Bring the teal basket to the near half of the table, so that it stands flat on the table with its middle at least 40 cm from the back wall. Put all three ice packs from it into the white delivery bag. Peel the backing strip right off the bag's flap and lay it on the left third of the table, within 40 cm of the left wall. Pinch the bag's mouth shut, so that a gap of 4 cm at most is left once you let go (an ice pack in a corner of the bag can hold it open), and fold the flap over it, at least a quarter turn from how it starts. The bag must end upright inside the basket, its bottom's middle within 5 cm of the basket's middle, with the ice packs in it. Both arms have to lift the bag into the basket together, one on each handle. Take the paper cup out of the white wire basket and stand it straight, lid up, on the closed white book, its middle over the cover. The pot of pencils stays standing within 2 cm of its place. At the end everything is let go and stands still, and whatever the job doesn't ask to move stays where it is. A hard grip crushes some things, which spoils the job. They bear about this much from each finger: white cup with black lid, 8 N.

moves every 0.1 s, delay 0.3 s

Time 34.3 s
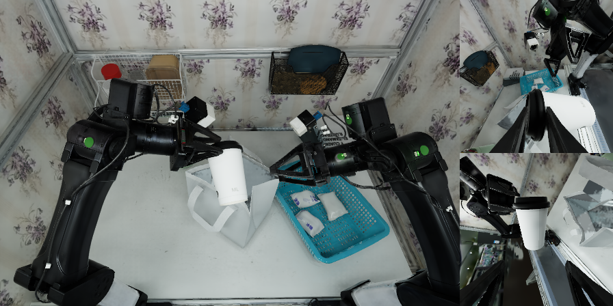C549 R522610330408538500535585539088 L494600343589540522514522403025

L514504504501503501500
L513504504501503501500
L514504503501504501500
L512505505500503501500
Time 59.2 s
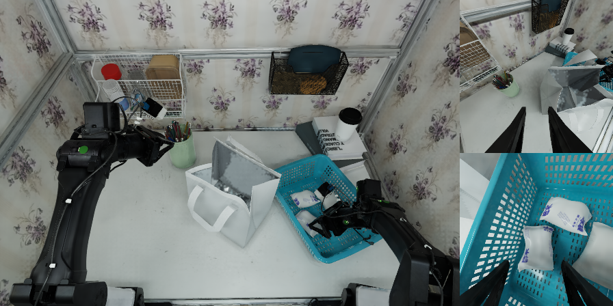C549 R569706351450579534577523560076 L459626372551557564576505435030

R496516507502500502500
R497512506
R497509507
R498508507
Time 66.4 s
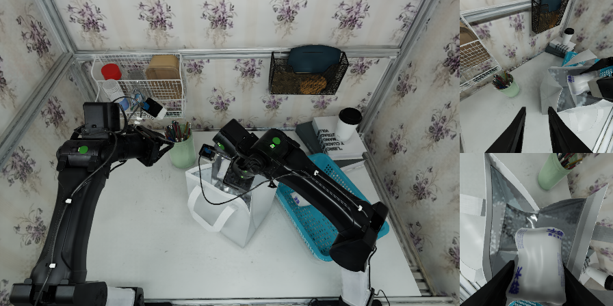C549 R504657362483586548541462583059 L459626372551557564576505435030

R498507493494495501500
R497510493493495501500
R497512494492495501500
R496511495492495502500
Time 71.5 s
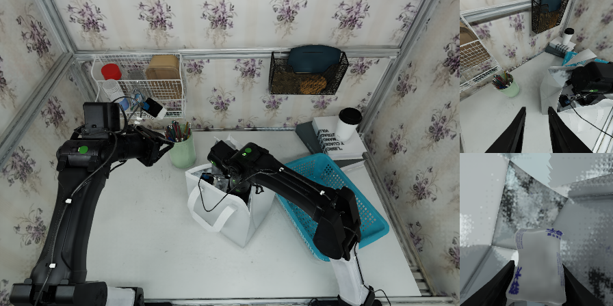C549 R508689363499596526524475594059 L459626372551557564576505435030

R496523497494501500500
R496523496494501500500
R496523496494501499500
R497524495494501499500
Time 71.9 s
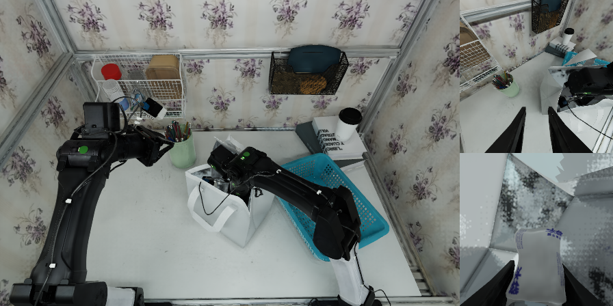C549 R508693363499597526524475594059 L459626372551557564576505435030

R497524495494501499500
R498523495494502499500
R497519496494502499519
R497517497495501499519
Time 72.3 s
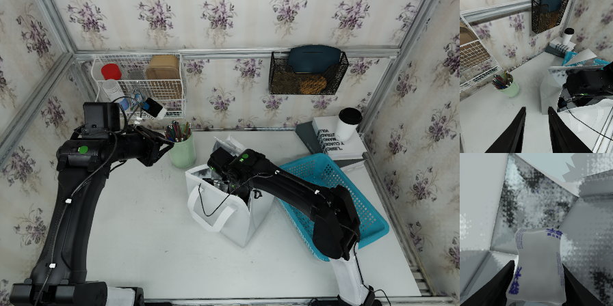C549 R507695362499597524524477594059 L459626372551557564576505435030

R498516497495501499512
R498515496495501499500
R498516495494501499500
R498516495494501499500
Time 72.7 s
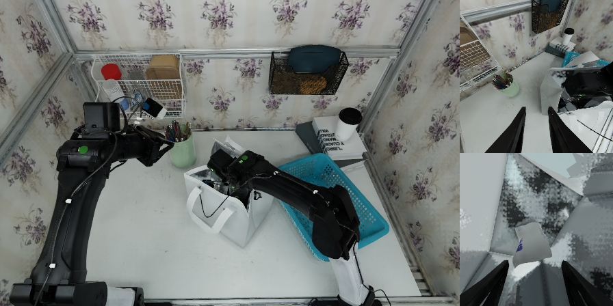C549 R507697362499597524524477594077 L459626372551557564576505435030

R499514496495500499500
R500509497496500499500
R500503498498500500495
R501500499499500500495
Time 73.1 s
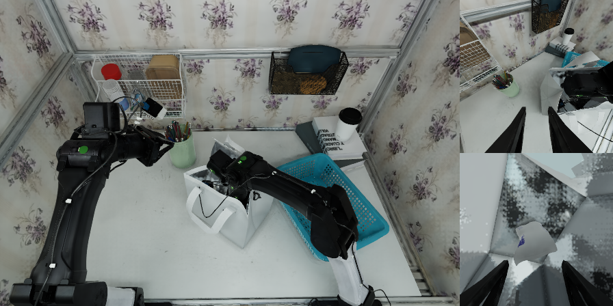C549 R507699362499598521525479595078 L459626372551557564576505435030

R500499500500500500490
R500499500500500500490
R501499501501500500490
R501499501501500499490
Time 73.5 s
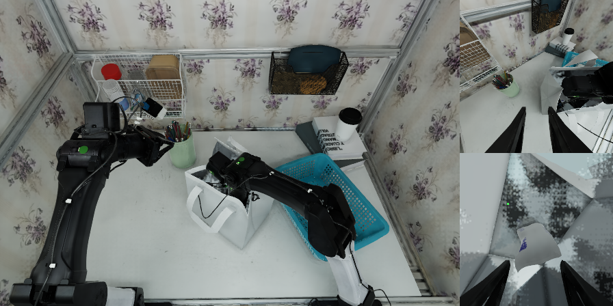C549 R506701361499598519525482595071 L459626372551557564576505435030

R501499501501500499490
R501499501501500499490
R501499501501500499490
R501499501500500500490
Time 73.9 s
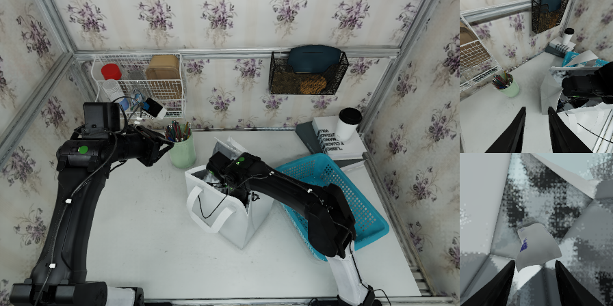C549 R506701361499598519525482595056 L459626372551557564576505435030

R500499501500500500490
R500499501500500500493
hold
hold
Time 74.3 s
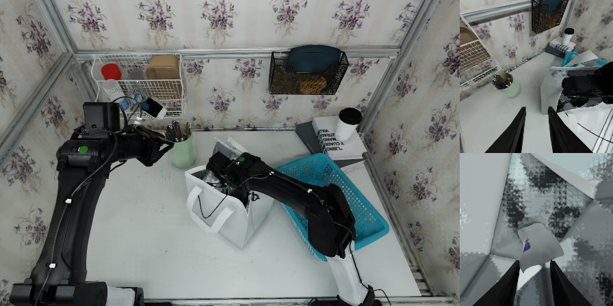C549 R506701361499598519525482595041 L459626372551557564576505435030

hold
hold
hold
hold
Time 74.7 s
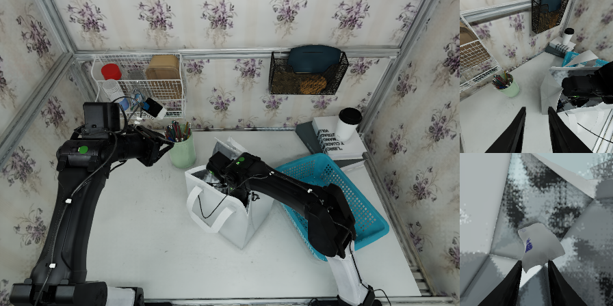C549 R506701361499598519525482595036 L459626372551557564576505435030

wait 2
R502490503502500500500
R502480506505499499500
R502470507506498500500
R503466506506498500500
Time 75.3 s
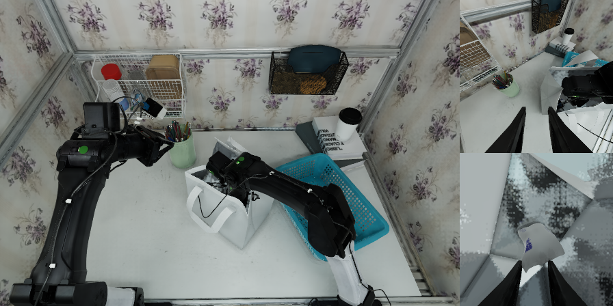C549 R506700361499598519525482595036 L459626372551557564576505435030

R504464504506498500500
R505463502505498500500
R503462502507498503500
R501461502509497506500
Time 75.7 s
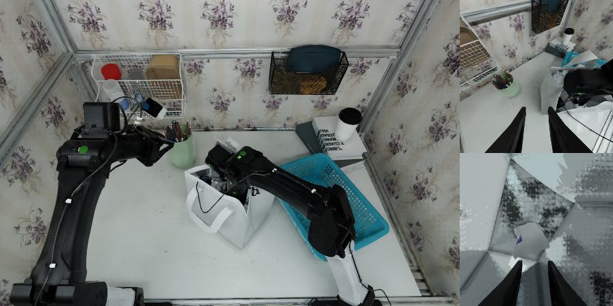C549 R505693364498597524525478594036 L459626372551557564576505435030

R498461499508498510500
R494454498507499515500
R492451495503504517500
R491451493499509517500
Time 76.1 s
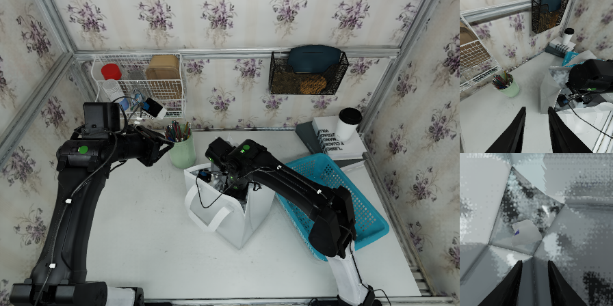C549 R505686365496596527524475594036 L459626372551557564576505435030

R495452491501510513500
R501457488504510508500
R507465485507505504500
R510464482510501503500
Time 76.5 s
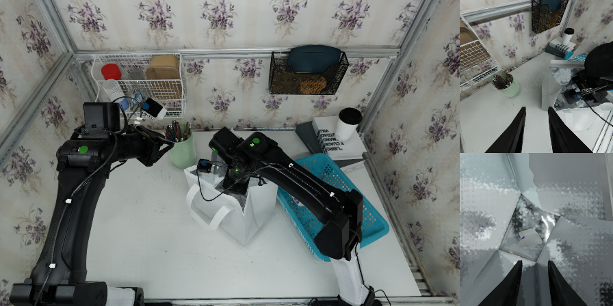C549 R502674364485594530530475592036 L459626372551557564576505435030

R508450475511497511500
R505440471510495519500
R507439469507496524500
R507444469505496525500
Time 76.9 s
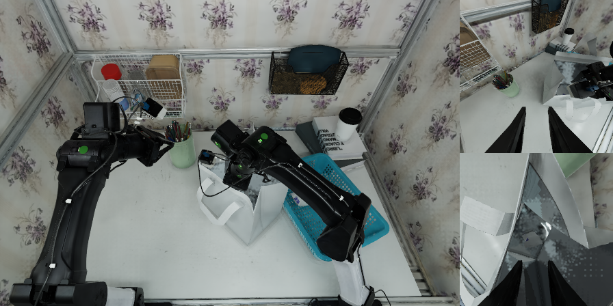C549 R504666363484592535537472589036 L459626372551557564576505435030

R514463468500498521500
R520478468497499516500
R527488470495501513500
R517490480497501510500
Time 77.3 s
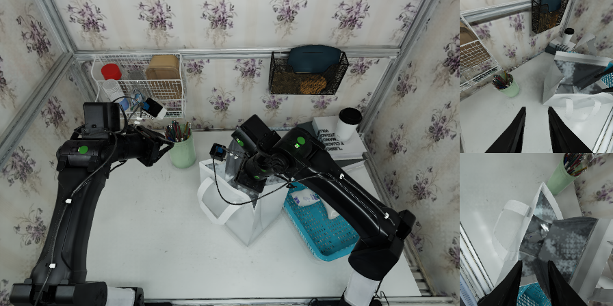C549 R508650353467585540538473588036 L459626372551557564576505435030

R518490480497502510500
R522492477496502510500
R531495472494503509500
R523491478497502509500
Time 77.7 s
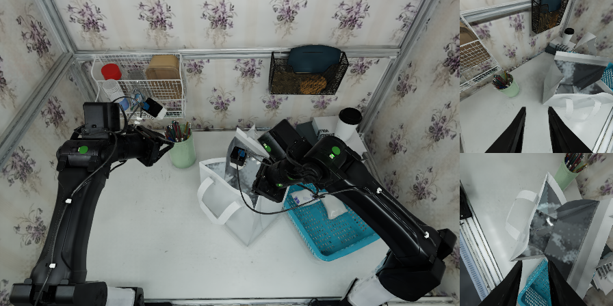C549 R516647345461584537542481589036 L459626372551557564576505435030

R525492483497501509500
R530499488495501508500
R530504491494501506500
R529504498496499505500
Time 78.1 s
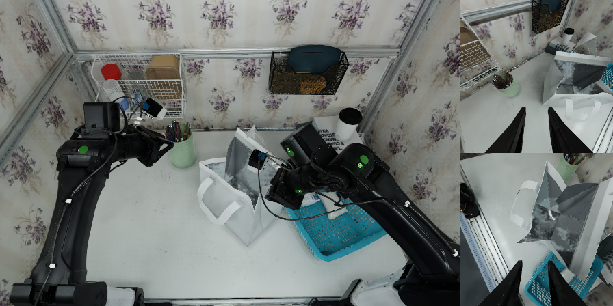C549 R525645340457583535546487588036 L459626372551557564576505435030

R527504504498497505500
R527507510498497505500
R526508514499496504500
R523508516500495505500
